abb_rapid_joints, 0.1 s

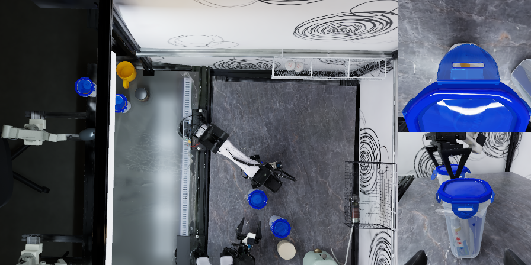R joints 8 99 13 77 -70 -8, 247 -115 121, 22 97 -6, 98 -22 -1, 73. L joints -36 98 83 -74 -1 -53, 253 122 139, 0 0 -100, 30 -96 0, 94. Camera 23 256 2016, -1 2 -100, 100 2 -1
T_ROB_R: MoveAbsJ [7.5,99.2,12.8,76.9,-69.6,-8.2], vmax, fine, tool0;
T_ROB_R: g_MoveTo 72.7;
T_ROB_L: MoveAbsJ [-35.6,98.0,82.7,-74.3,-0.8,-53.3], vmax, fine, tool0;
T_ROB_L: g_MoveTo 94.0;

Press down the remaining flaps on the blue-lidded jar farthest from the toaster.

T_ROB_R: g_MoveTo 72.4;
T_ROB_L: MoveAbsJ [-35.7,96.8,82.8,-74.3,-0.8,-53.4], vmax, fine, tool0;
T_ROB_L: g_MoveTo 94.6;
